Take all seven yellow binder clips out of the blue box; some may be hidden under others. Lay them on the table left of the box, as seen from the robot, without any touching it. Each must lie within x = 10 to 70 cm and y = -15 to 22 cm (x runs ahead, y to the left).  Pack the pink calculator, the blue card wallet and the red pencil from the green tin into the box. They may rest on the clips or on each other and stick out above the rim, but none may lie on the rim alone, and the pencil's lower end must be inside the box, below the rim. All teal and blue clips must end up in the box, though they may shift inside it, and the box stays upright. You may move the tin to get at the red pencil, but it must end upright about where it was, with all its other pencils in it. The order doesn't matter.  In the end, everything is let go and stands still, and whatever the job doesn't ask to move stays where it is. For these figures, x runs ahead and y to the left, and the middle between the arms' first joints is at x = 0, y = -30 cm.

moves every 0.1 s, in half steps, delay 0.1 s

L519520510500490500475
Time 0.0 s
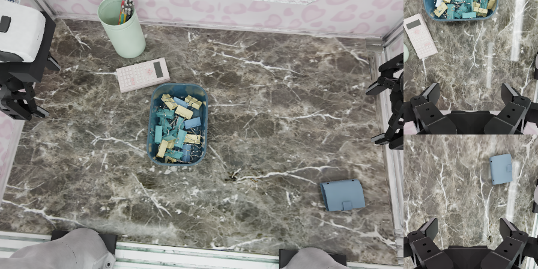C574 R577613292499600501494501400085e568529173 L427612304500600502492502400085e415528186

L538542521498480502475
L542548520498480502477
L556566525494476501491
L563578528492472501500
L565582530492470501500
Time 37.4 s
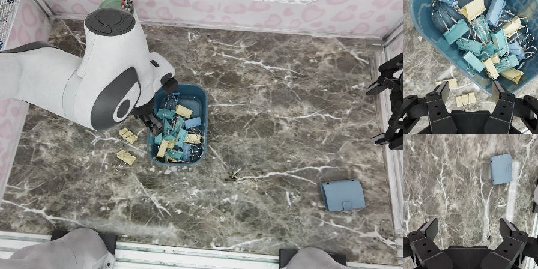C574 R577613292499600501494501400085e568529173 L464661305496599487568494427060e427522233

L561518549509530493500
L556516545509528493500
L550514540507526493500
L539512531506522495500
L533512527504518496500
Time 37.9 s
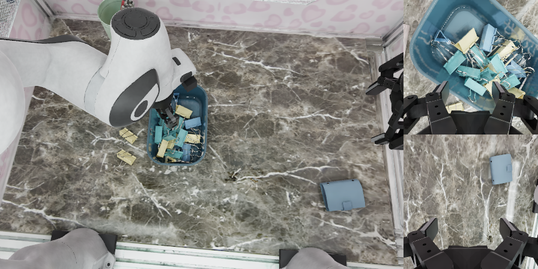C574 R577613292499600501494501400085e568529173 L473663312497600496556498417060e429523239

L528510524504516496500
L526510524504516496500
L524508522504516496500
L524508520502514496500
L524508520502514498500
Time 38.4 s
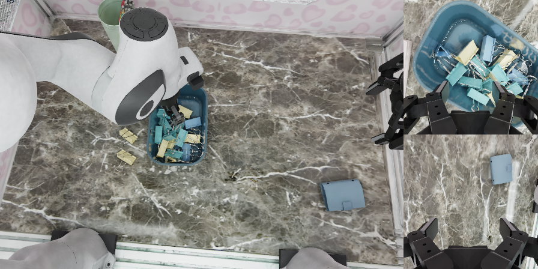C574 R577613292499600501494501400085e568529173 L477664315499600499551500414060e430524242

L522508518502514498500
L520508516502512498500
L515508513500510498500
L511508509500508498500
L509508509500508498500
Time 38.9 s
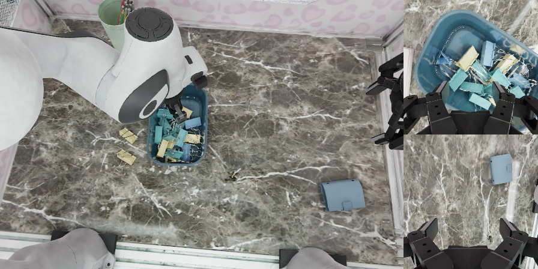C574 R577613292499600501494501400085e568529173 L479664317499600500549501413060e431525244

L509506509500508498500
L509506509498506498500
L507506507
L505506506
L500504504
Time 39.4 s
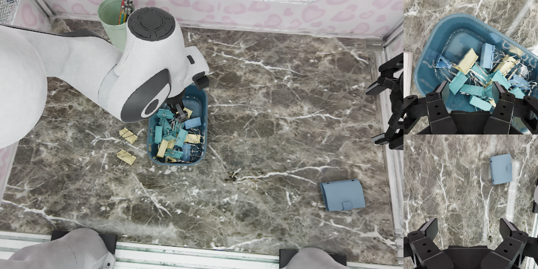C574 R577613292499600501494501400085e568529173 L480664317500600500547501411060e431525245

hold
hold
L498496500
L500496498
L500496498
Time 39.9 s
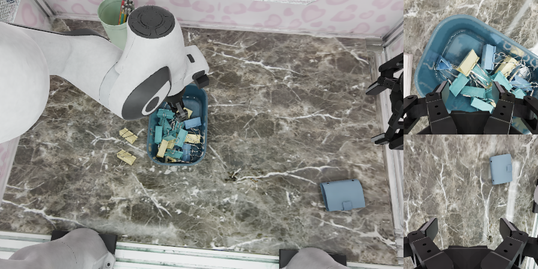C574 R577613292499600501494501400085e568529173 L480665318500600500546500411060e431526246

L500496496
L498498496
L498498496
L498498498
L498500500500514500474
L500502502500526500474
L502506504500540500476
L503510506500546500491
L505514510500552500500
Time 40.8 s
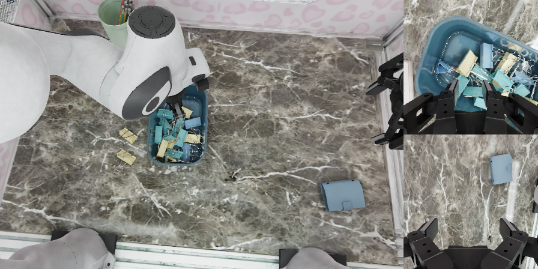C574 R577613292499600501494501400085e568529173 L480665318500600500534500406034e431526246

L505516512500554500500
L507520513500554500500
L509522515500554500500
L509522515502554500500
L512522517502554500500
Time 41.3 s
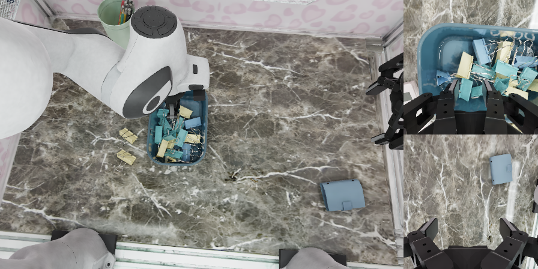C574 R577613292499600501494501400085e568529173 L480666319499600499500499400034e431526248

L512522517502552498500
L511522515500550498500
L509526513500538498500
L509532513502526498500
L507538511502514498500
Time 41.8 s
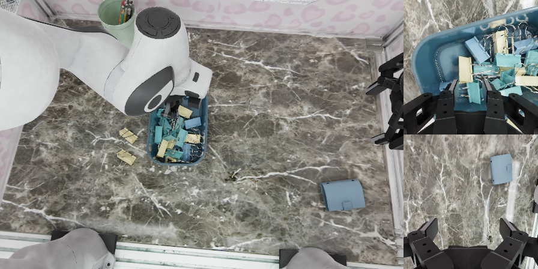C574 R577613292499600501494501400085e568529173 L481669320499600499470499404034e431528252

L507542509502508498500
L505540510
L505532510
L503528512
L503526512
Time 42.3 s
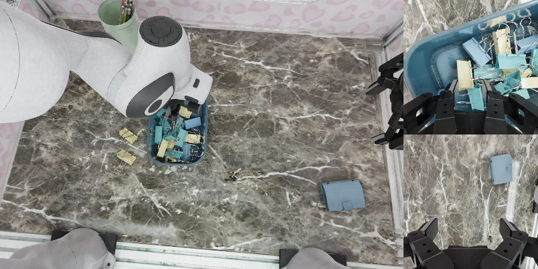C574 R577613292499600501494501400085e568529173 L482674320500600499465499406034e431530256

L503528512
L503530510
L505528510
L507522507
L507516507
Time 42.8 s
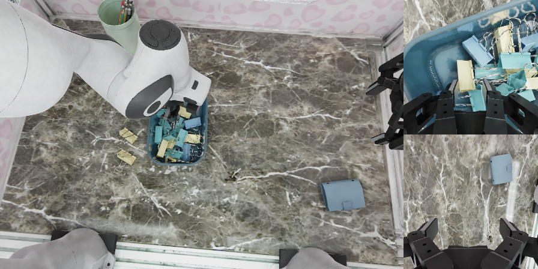C574 R577613292499600501494501400085e568529173 L481677320500600499464499407034e432531259

L507512507
L507510507
L507510507
L507510505
L504508504
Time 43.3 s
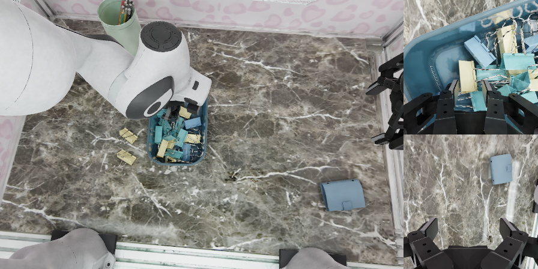C574 R577613292499600501494501400085e568529173 L482678321500600500465500406034e432532260

L502504502
hold
hold
hold
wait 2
L500498498500500500466
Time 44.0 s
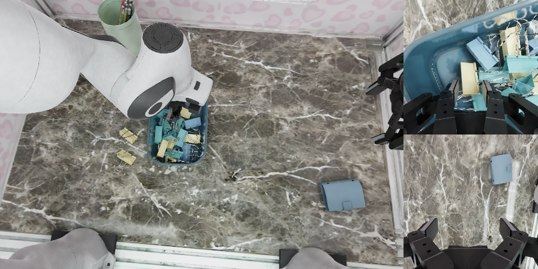C574 R577613292499600501494501400085e568529173 L482679321500600500466500406034e433532261

L500498498500500500466
L500498498500500500467
L498498498500500500478
L498498498500500500478
L498498498500500500478
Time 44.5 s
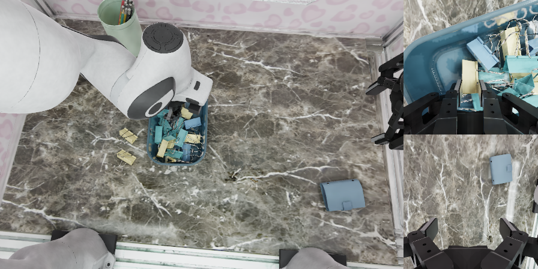C574 R577613292499600501494501400085e568529173 L482679321500600500466500406023e433532261

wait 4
L503484506
L507468515
L507450515
L505436512
L502424504
L498416496
L495400494
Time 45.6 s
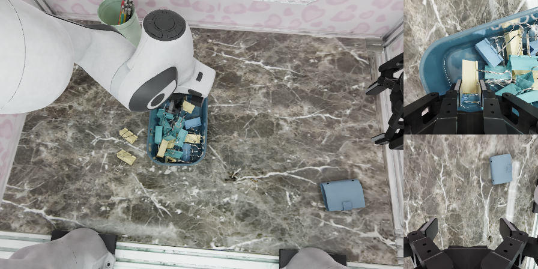C574 R577613292499600501494501400085e568529173 L484672324500600501467501406023e432530256

L495386492
L495386492
L497390490
L499424488
L499456488496504498490
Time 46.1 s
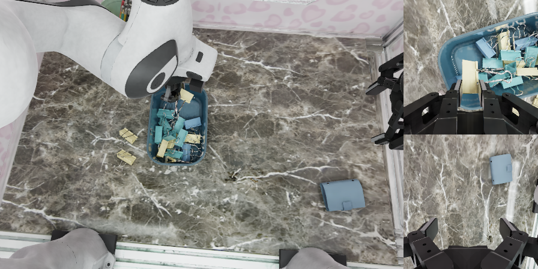C574 R577613292499600501494501400085e568529173 L483654325499600502468502405023e430525244

L501482488494504499490
L501496488494504497490
L503500488494504497490
L503498490494504497490
L503498492496504498490
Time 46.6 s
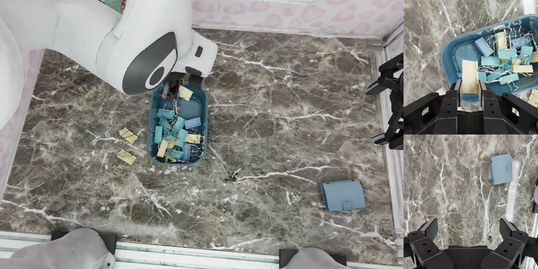C574 R577613292499600501494501400085e568529173 L483650324499600502467501405023e430524240

L501498494
L502496498
hold
hold
L500496502
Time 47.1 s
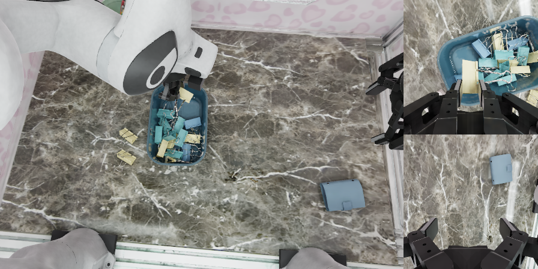C574 R577613292499600501494501400085e568529173 L483650323500600500466500406023e430524240

L500496502
hold
hold
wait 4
L471506491496500500490
L442510481494500501490
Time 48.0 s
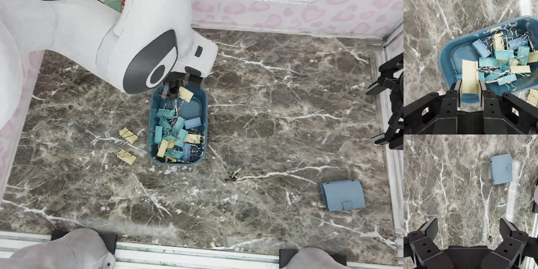C574 R577613292499600501494501400085e568529173 L483650324500600500466500406023e430523239

L426512479492500501490
L407516472494498501490
L401516467494498503490
L398516463494498503490
L419512467
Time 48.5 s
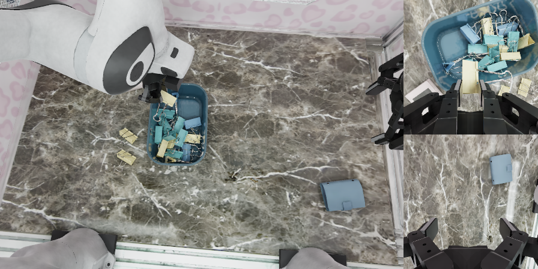C574 R577613292499600501494501400085e568529173 L470652321499600494466494406023e428523237

L419512467494498503490
L417512465494498503490
L408516464492498501490
L423514469
L419514469494500501490
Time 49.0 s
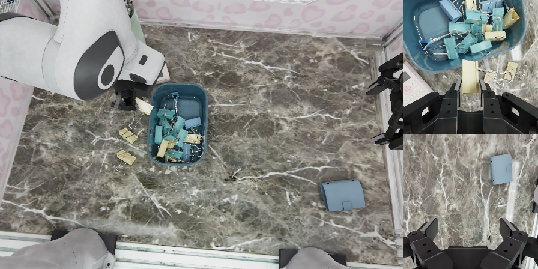C574 R577613292499600501494501400085e568529173 L455654316498599489467489406023e426522233

L417514467494500501490
L410514464494500503490
L425512469
L421516467494498503490
L417518467494500503490
